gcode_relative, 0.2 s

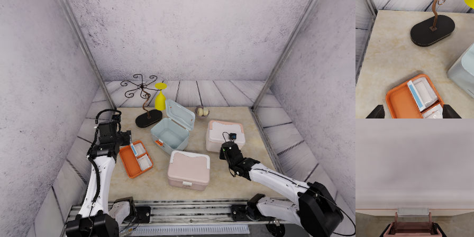R 309 -222 128, 79 -13 -60, -16 -99 1, 43. L 329 349 245, 75 5 -65, 7 -100 0, 59. Camera -121 75 900, 65 -2 -76, -2 -100 1

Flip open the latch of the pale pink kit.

T1 G91 G1 X-1.2 Y1.0 Z2.9 A-0.4 B-8.0 C-0.4 S39.5
T2 G91 G1 X0.0 Y0.0 Z0.0 A0.0 B0.0 C0.0 S59.7
